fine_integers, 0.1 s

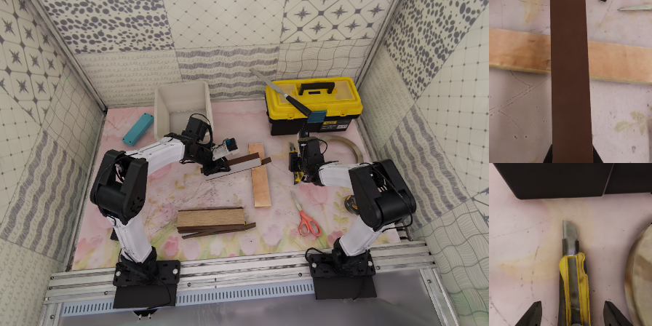R 388 -220 53, 70 4 -72, 3 -100 -3, 52. L 338 54 88, 7 -65 -75, -98 -17 5, 22. Camera -158 9 920, 52 -2 -85, -4 -100 0
38766,-21964,5259,-28766,-251,-11683,5151,33760,5350,8841,19693,-16329,6889,2195

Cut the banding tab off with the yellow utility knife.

38470,-22067,4620,-29139,-306,-11487,5052,34719,5753,8924,19963,-16627,7408,0
